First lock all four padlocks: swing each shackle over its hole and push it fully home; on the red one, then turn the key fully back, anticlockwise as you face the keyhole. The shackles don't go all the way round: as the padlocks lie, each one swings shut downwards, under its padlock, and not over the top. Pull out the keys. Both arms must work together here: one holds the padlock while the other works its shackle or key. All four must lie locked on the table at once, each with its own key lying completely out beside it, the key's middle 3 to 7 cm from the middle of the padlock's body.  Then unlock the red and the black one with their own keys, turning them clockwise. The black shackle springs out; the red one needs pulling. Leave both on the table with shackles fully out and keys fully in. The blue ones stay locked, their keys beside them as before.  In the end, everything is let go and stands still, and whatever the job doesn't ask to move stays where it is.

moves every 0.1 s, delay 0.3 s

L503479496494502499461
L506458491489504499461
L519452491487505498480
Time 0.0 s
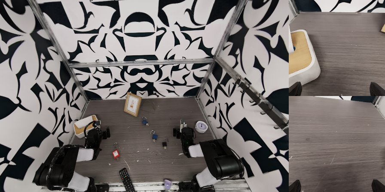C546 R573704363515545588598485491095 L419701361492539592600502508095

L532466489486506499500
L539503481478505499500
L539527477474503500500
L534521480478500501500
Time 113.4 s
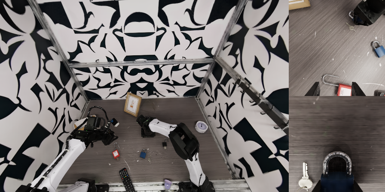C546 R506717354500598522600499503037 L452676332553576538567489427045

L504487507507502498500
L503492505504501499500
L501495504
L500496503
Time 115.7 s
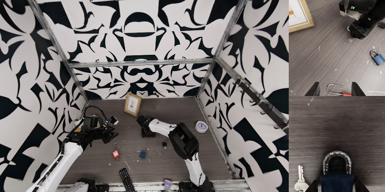C546 R507717355501597522600499502050 L454669334558568545564497423045

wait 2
R499496500
R500493500
R500486500
R500480500
R499471501
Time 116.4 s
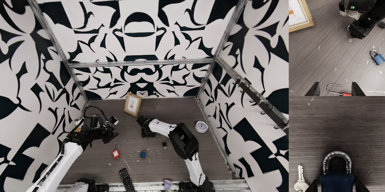C546 R507717355501597522600498502051 L454669334558568545564497423045

R497462503
R499453502501500502500
R503449499500500502500
R516457489497500502500
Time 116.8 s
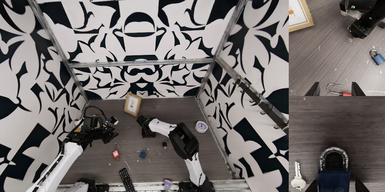C546 R508716354503598520600497503051 L454669334558568545564497423045

R528467480495500502500
R534477474493499501500
R538485470491499500500
R536489470491498501500
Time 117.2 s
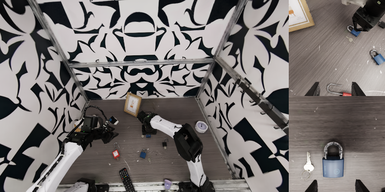C546 R510705354501598521600498502051 L454669334558568545564497423045

R535490470491498501500
R533494471492497502500
R527497475493497502500
R522501478494497502500
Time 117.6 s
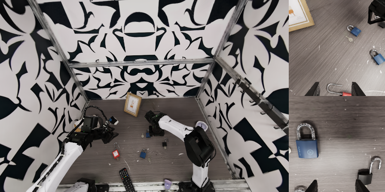C546 R524701346502599513600498501051 L454669333558568545564497423045

R516501482495497502500
R511499486496498502500
R507499490497498502500
R505500493498498502500
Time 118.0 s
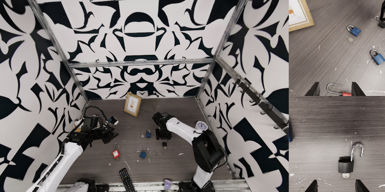C546 R533702340502600507600498502051 L454669333558568545564497423045

R504502493
R503502493
R502501494499499502500
R502501495
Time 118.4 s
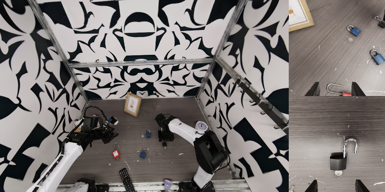C546 R537704338503600504600497504051 L454669333558568545564497423045

R502500496
R501499497
R499496498
R497495499
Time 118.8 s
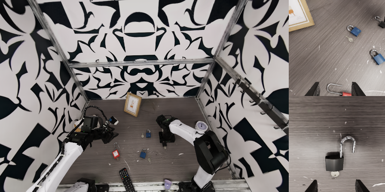C546 R538706336503600503600497504051 L454669333558568545564497423045

R497495498
R498495498
R498495497
R498495497
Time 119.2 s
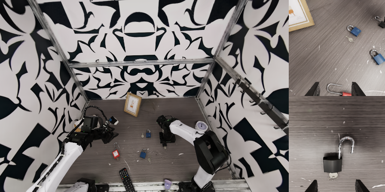C546 R538707336503600503600497505051 L454669333558568545564497423045

R499497497
R500499497
R501500497
R501501498
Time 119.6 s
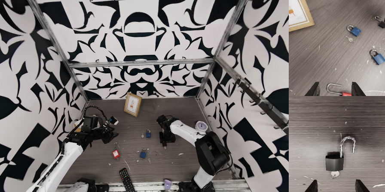C546 R538706336501600504600499505051 L454669333558568545564497423045

hold
hold
hold
R499508501499502500500
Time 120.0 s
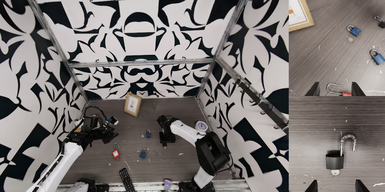C546 R538706336500600503600499505051 L454669333558568545564497423045

R497516501499503500500
R497523501499503500500
R497526502
R497525503
R496517505
R496515505
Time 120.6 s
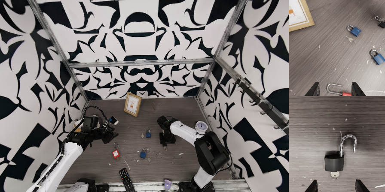C546 R538709335501600502600499504051 L454669333558568545564497423045

R496514505
R497517503
R498516502
R498516502
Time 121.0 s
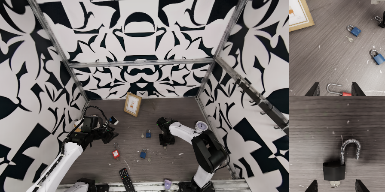C546 R538712335500600502600499503051 L454669333558568545564497423045

R497515502
R497513502
R498511502
R498509502
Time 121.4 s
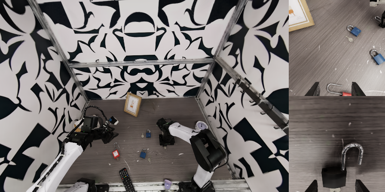C546 R538715336500600502600499503051 L454669333558568545564497423045

R498509501
R498509501
R498509500
R499507500
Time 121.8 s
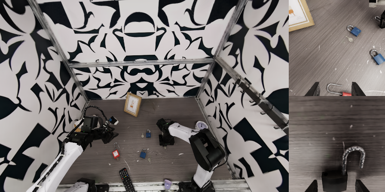C546 R538716336500600503600500503051 L454669333558568545564497423045

R499504500
hold
hold
hold
